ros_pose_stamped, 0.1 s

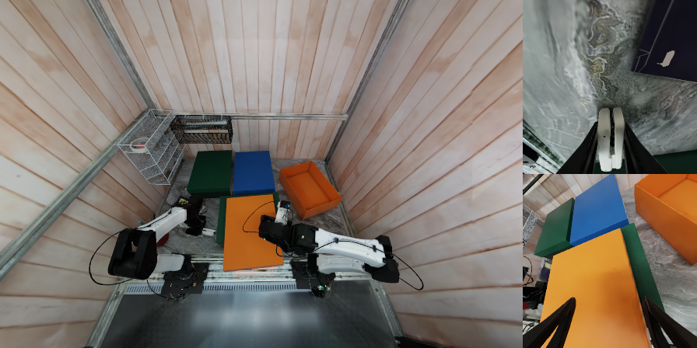R 170 -102 206, 74 23 -64, -5 -92 -39, 90. L 191 279 17, -1 -1 -100, 98 -21 -1, 27. Camera -118 -50 874, 64 -1 -77, -1 -100 0
right_pose: {position: {x: 0.1698, y: -0.1016, z: 0.2058}, orientation: {x: -0.899, y: 0.103, z: -0.390, w: 0.171}}
right_gripper: {position: 0.0899}
left_pose: {position: {x: 0.1905, y: 0.2786, z: 0.0171}, orientation: {x: 0.778, y: 0.628, z: -0.007, w: 0.001}}
left_gripper: {position: 0.0275}

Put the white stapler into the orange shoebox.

right_pose: {position: {x: 0.1698, y: -0.1016, z: 0.2058}, orientation: {x: -0.899, y: 0.103, z: -0.390, w: 0.172}}
right_gripper: {position: 0.0895}
left_pose: {position: {x: 0.1905, y: 0.2787, z: 0.0169}, orientation: {x: 0.778, y: 0.628, z: -0.007, w: 0.001}}
left_gripper: {position: 0.0193}
